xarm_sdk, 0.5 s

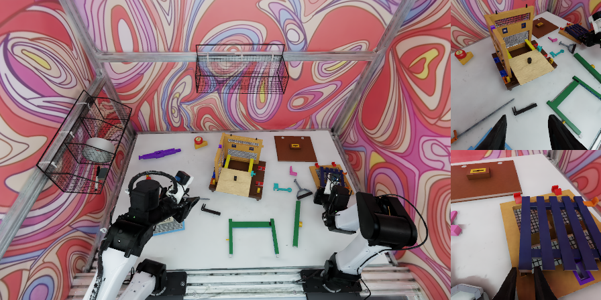R 355 -381 35, 84 -20 -51, -24 -97 -1, 19. L 217 173 259, 64 -56 -52, -65 -76 2, 42. Camera -119 63 905, 63 -1 -77, -2 -100 -1
right.set_servo_cartesian([354.5, -381.1, 34.6, -178.6, -59.6, -15.1])
right.set_gripper_position(179)
left.set_servo_cartesian([217.0, 173.2, 258.7, 177.7, -58.8, -38.4])
left.set_gripper_position(391)

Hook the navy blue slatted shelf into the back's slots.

right.set_servo_cartesian([364.4, -383.3, 28.1, -179.3, -59.7, -14.4])
right.set_gripper_position(174)
left.set_servo_cartesian([216.9, 173.2, 258.7, 177.6, -58.8, -38.4])
left.set_gripper_position(400)
